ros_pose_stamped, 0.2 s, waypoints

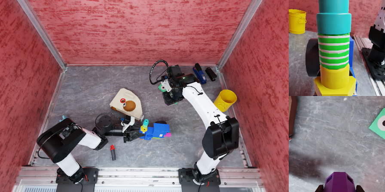R 350 -161 169, 20 16 -97, 42 -90 -6, 31. L 191 -20 139, -1 -100 -7, -98 -1 19, 36. Camera -83 -38 924, 52 1 -85, 1 -100 -1
right_pose: {position: {x: 0.3499, y: -0.1606, z: 0.1693}, orientation: {x: -0.969, y: -0.212, z: -0.115, w: 0.058}}
right_gripper: {position: 0.0306}
left_pose: {position: {x: 0.1912, y: -0.0202, z: 0.1388}, orientation: {x: 0.563, y: -0.467, z: 0.432, w: 0.528}}
left_gripper: {position: 0.0359}

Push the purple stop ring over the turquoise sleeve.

right_pose: {position: {x: 0.3106, y: -0.1354, z: 0.2025}, orientation: {x: -0.959, y: -0.246, z: -0.106, w: 0.094}}
right_gripper: {position: 0.0000}
left_pose: {position: {x: 0.1912, y: -0.0202, z: 0.1387}, orientation: {x: 0.564, y: -0.467, z: 0.431, w: 0.528}}
left_gripper: {position: 0.0000}
